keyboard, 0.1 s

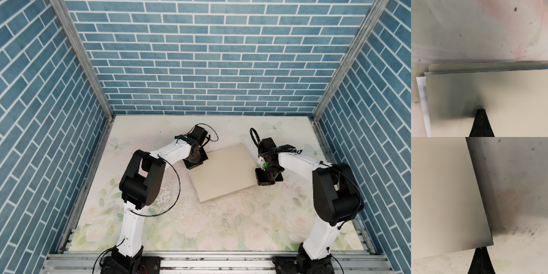R 267 869 449, -2 100 6, 99 1 10, 0. L -22 867 553, 16 94 30, 90 -27 35, 0. Camera 896, 1 78 63, 100 -1 0

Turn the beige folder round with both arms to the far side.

R> d1 w3
